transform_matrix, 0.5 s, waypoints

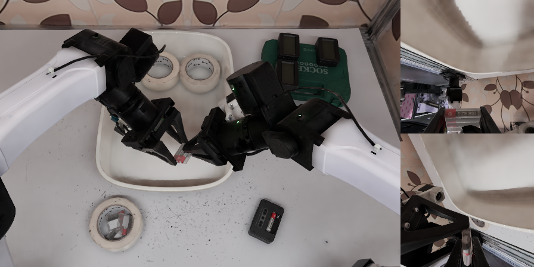R 258 -13 180, 13 71 -69, -37 -61 -70, 9. L 263 18 167, -34 -59 -73, 86 -51 1, 41. Camera 0 2 729, 47 -5 -88, -4 -100 4
right matrix: 0.921 -0.368 0.128 0.258 -0.344 -0.615 0.710 -0.013 -0.183 -0.697 -0.693 0.180; gripper: 0.009
left matrix: 0.374 0.863 -0.341 0.263 0.630 -0.506 -0.589 0.018 -0.681 0.005 -0.732 0.167; gripper: 0.041

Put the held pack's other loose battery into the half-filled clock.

right matrix: 0.896 -0.425 0.133 0.238 -0.394 -0.619 0.679 -0.046 -0.206 -0.661 -0.722 0.204; gripper: 0.000
left matrix: 0.345 0.890 -0.299 0.277 0.651 -0.456 -0.607 0.035 -0.676 0.015 -0.736 0.147; gripper: 0.025
